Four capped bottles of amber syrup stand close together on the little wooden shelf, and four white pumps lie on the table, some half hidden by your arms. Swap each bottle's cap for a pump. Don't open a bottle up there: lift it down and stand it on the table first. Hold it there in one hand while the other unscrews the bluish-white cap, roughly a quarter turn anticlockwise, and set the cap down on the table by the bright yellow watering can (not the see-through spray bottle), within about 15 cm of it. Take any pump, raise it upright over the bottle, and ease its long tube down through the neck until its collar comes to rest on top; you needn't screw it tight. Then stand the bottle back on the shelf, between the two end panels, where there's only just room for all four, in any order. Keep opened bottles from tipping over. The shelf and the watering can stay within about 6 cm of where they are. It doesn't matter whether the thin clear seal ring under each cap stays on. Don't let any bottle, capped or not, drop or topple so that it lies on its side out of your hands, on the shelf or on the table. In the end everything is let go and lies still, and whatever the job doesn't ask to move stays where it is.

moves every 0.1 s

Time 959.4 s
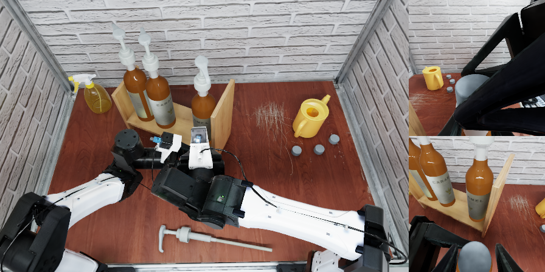C559 R502654329497545589600499504037 L504663327600501497497500400030

R500501500500500500460
R502501500500500499469
R502501500500500499469
R501501500500500499469
R501501500500492499490
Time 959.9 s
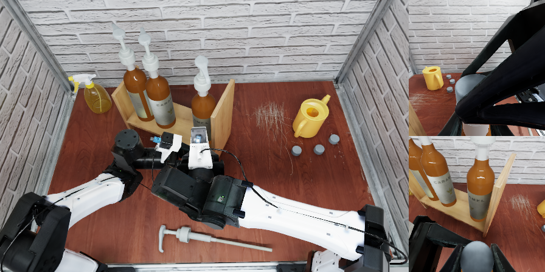C559 R502654329496545589600500505031 L504663327600501497497500400030

R500501500500484498490
R498501499500476498490
R496500499499472498490
R495500500499470497490
R495500499500470496490
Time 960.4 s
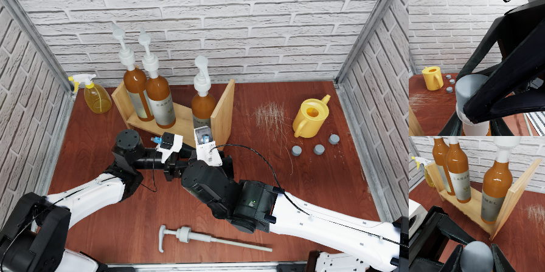C559 R501654329470544584594502533031 L504663326600501497497501400030

R495500499500470496490
R496501498500470496490
R496501498501469497490
R496501497501469497490
R496501497501469497490
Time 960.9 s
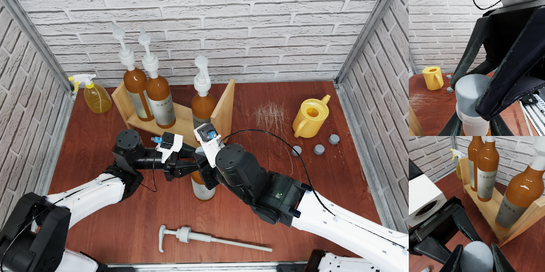C559 R501654329442545567576502565031 L504663327600501497497500400030

R496501497501470497490
R497501496501470498490
R497501496502470499490
R497501496502469499490
R497501496502469499490
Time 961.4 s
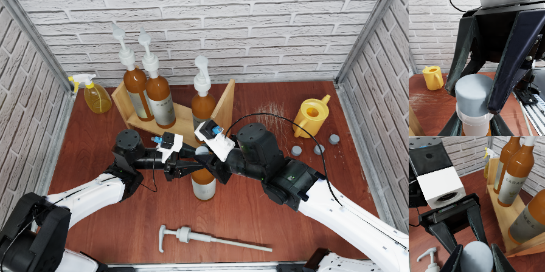C559 R500654328421545542548502588031 L504663327600501497497500400030

R498500496501469498490
R498499496500470498490
R498498496500470499490
R499498496501470499490
R499498496501469500490
